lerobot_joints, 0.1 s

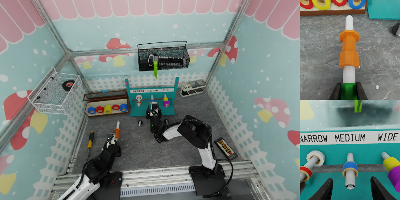R joints 51 119 54 65 52 2, 409 -13 169, 100 -2 1, -2 -100 -3, 57. L joints -40 17 5 -31 -32 -24, 195 255 70, 81 0 -58, 0 -100 0, 21. Camera -96 34 852, 64 -3 -77, -7 -100 -1
{"right_j1.pos": 51.3, "right_j2.pos": 118.6, "right_j3.pos": 54.4, "right_j4.pos": 64.7, "right_j5.pos": 51.6, "right_j6.pos": 2.0, "right_grip.pos": 61, "left_j1.pos": -40.3, "left_j2.pos": 16.8, "left_j3.pos": 5.5, "left_j4.pos": -30.6, "left_j5.pos": -31.6, "left_j6.pos": -24.3, "left_grip.pos": 22}

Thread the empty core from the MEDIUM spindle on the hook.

{"right_j1.pos": 51.2, "right_j2.pos": 118.9, "right_j3.pos": 54.2, "right_j4.pos": 64.8, "right_j5.pos": 51.4, "right_j6.pos": 2.0, "right_grip.pos": 62, "left_j1.pos": -39.7, "left_j2.pos": 16.5, "left_j3.pos": 5.5, "left_j4.pos": -30.4, "left_j5.pos": -31.3, "left_j6.pos": -23.8, "left_grip.pos": 0}
